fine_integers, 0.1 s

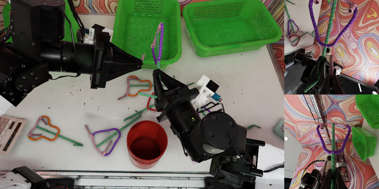R 225 -36 308, 90 43 4, -4 17 -98, 7. L 232 15 344, 10 -95 -29, 29 -25 92, 4. Camera -16 15 690, 45 -3 -89, -1 -100 3
22527,-3621,30804,-12620,9523,-7552,679,23222,1534,34391,18313,3490,-1107,437

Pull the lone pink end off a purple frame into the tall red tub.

22527,-3621,30809,-12609,9525,-7551,484,21017,1622,37757,18297,2662,-60,224
